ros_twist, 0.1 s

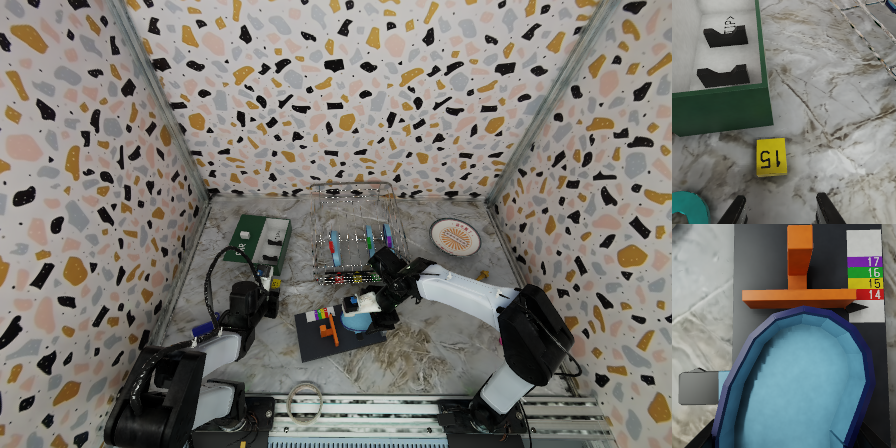R 213 -24 81, -15 47 -87, 97 25 -3, 69. L 309 253 59, 81 -18 -56, -21 -98 1, 38. Camera -110 67 870, 64 -1 -77, 1 -100 2

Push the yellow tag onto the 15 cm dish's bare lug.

right_twist: {linear: {x: 0.000, y: 0.000, z: 0.000}, angular: {x: 0.00, y: 0.00, z: 0.00}}
right_gripper: {position: 0.055}
left_twist: {linear: {x: -0.002, y: -0.003, z: 0.002}, angular: {x: 0.00, y: 0.00, z: 0.00}}
left_gripper: {position: 0.039}
